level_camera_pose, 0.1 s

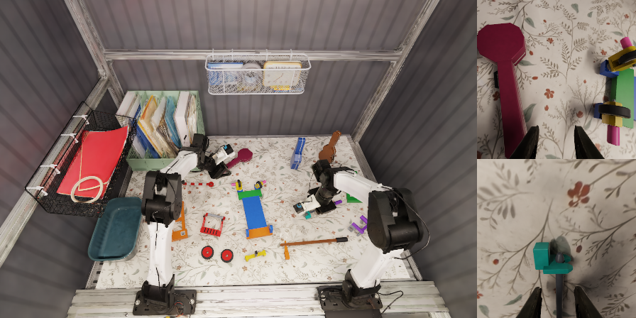R 317 863 426, -2 100 0, -34 -1 94, 31. L -54 825 597, 66 72 22, 42 -10 -90, 33. Camera 894, 0 78 63, 100 0 0
R579716357498600500466499594031 L486706399566572522542490410033

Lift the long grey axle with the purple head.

R579719357498600500467499594030
